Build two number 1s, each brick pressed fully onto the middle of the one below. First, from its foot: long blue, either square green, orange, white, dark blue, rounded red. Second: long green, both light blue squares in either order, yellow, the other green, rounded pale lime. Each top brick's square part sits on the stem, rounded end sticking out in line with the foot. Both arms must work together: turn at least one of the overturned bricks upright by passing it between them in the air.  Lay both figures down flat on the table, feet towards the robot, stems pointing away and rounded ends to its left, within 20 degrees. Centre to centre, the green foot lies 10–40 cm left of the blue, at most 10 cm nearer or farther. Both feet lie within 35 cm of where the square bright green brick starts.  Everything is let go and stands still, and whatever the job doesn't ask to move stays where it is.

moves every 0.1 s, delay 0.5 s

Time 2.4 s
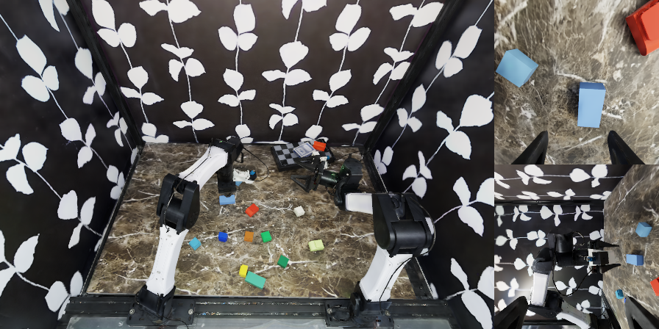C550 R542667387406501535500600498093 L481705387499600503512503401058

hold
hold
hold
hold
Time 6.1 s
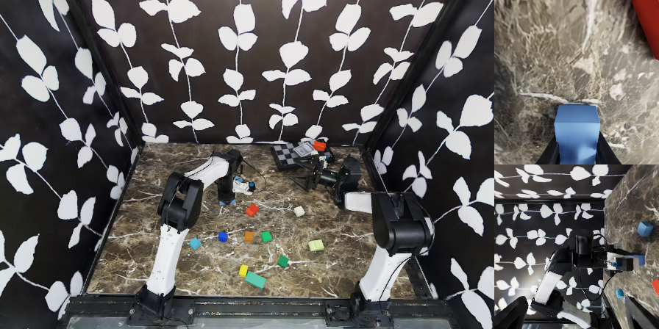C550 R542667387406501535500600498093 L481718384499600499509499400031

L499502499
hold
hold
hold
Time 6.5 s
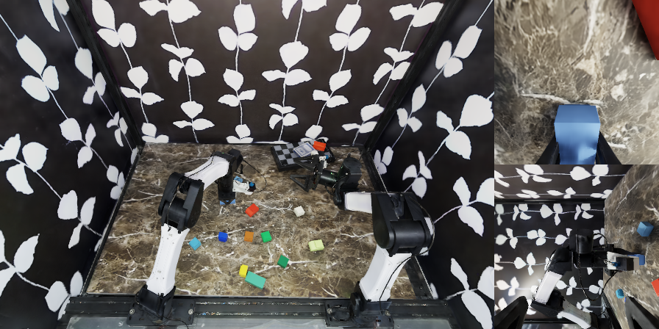C550 R542667387406501535500600498093 L481718384499600499509499400031

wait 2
L506491503501497497490
L512480506503495493490
L529462515511489478490
L543444523519484465490
L550429521523481454490
L555416521526482447490
L557410519525486442490
L558410517523490440490
L556413513520497440490
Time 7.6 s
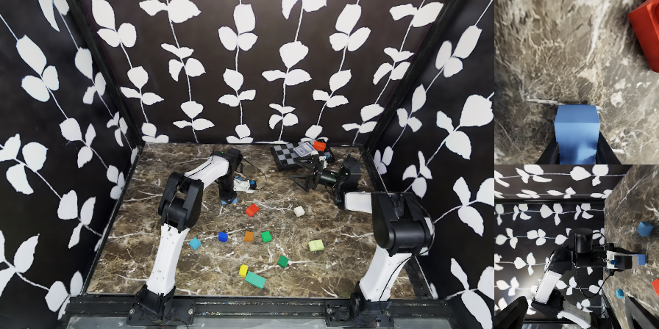C550 R542667387406501535500600498093 L485717384511599501516499401031

L554412508519502441490
L551410504517509444490
L548406499517515446490
L547407496516521450490
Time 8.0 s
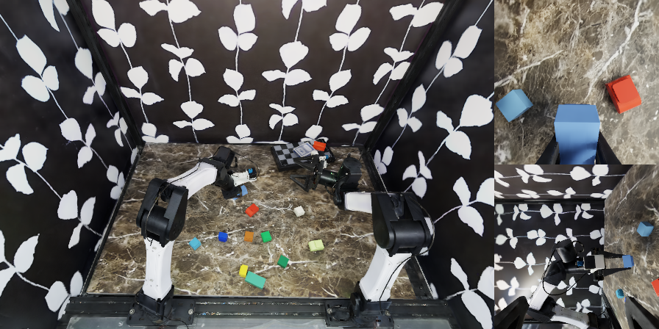C550 R542667387406501535500600498093 L499701385556579523536502407031

L544417491514526455490
L542440494511525466490
L539450500511523474490
L536451499512517482490
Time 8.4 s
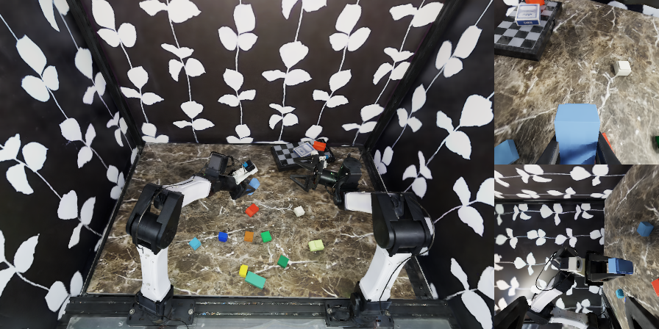C550 R542667387406501535500600498093 L510690386584547526534492406031

L532453495513512487490
L521459492511507491490
L512467493509504493490
L506474496507502495490
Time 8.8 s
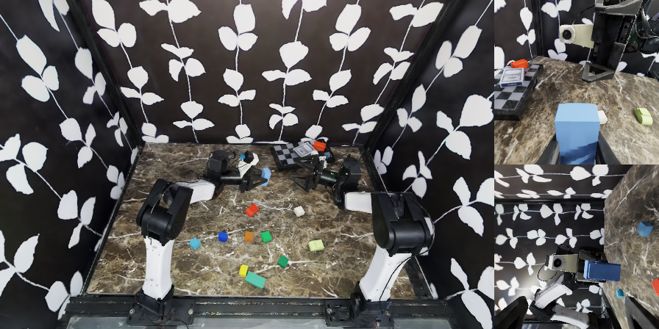C550 R542667387406501535500600498093 L523679388599511509510488401031

L505477497506501496490
L504478498506501496490
L504478498506501496490
L503479499506500496490
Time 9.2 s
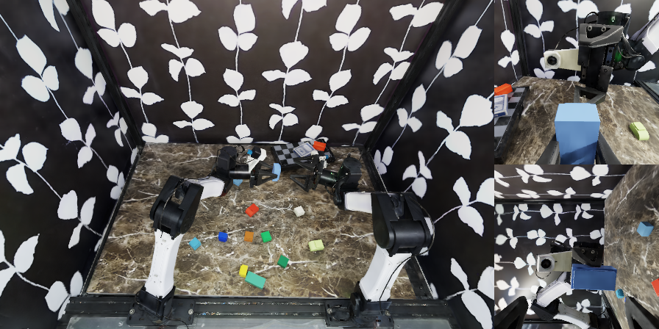C550 R542667387406501535500600498093 L529674387600505501502492400031

L502483499505500497490
L501487499503500498490
L501490499
L501492499
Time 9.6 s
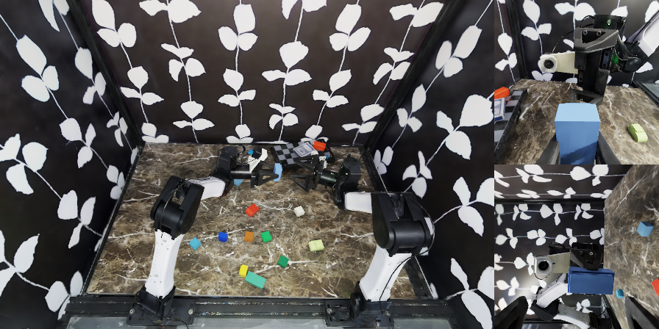C550 R542667387406501535500600498093 L529673387600504501501493400031

L500493499
L500494499
L499494499
L499495499
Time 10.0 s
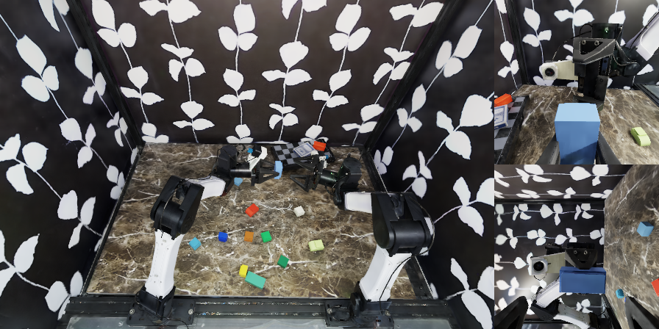C550 R542667387406501534500600498093 L530670387600502501501496400031

L500497500
hold
L500503501
L500503500
L500503501
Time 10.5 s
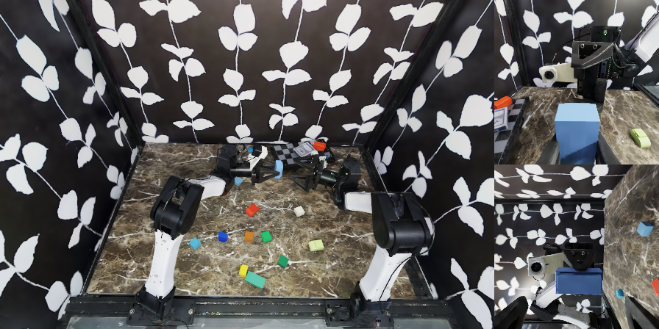C550 R542667387406501534500600498093 L530668387600501501501497400031

L500503500
L500502500
L500503500
L500503501
L500502501
R493500503499501499500 L500502500
R487501506499503498500 L500502500
R476499505 L500502500
R471495505500502499500 L500502500
R474495504
R478495504500502499500
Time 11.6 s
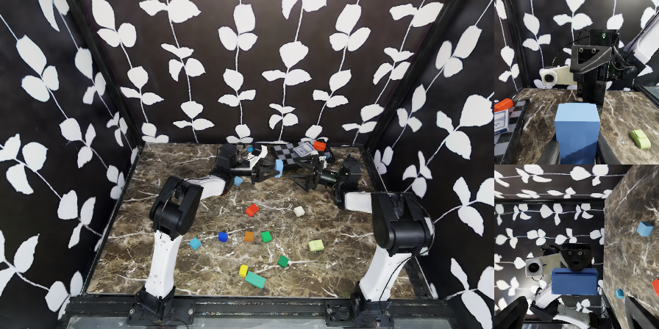C550 R542667387406501534500600498093 L530668387600501501501498400031

R486498504500502499500
R490498504
R495499505
R498499505
